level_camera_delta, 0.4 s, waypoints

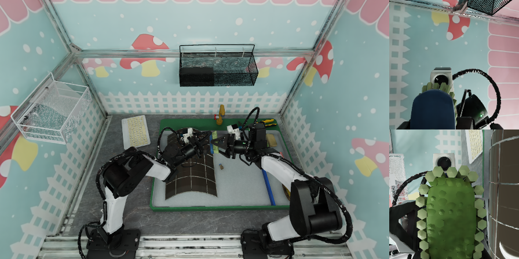R 97 659 460, -92 26 27, 27 96 -3, 43. L 78 651 492, 84 -24 48, -27 -96 -1, 64. Camera 878, 1 77 64, 100 -2 0

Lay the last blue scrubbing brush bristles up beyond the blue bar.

R557500491502499486489 L459511470503500517501
